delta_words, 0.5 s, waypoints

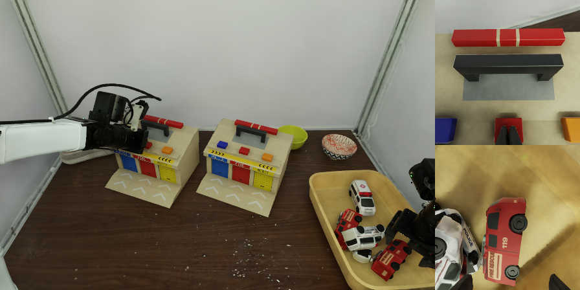R 428 581 344, 4 99 12, 70 6 -71, 65. L -217 512 656, 28 65 71, 93 0 -37, 0. Camera 669, 0 63 78, 100 0 0

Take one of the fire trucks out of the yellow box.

R right 11 down 46 away 21 tipaway 1 cw 1 tipright 4 open 1 L right 1 down 12 away 2 tipaway 1 ccw 1 tipright 1
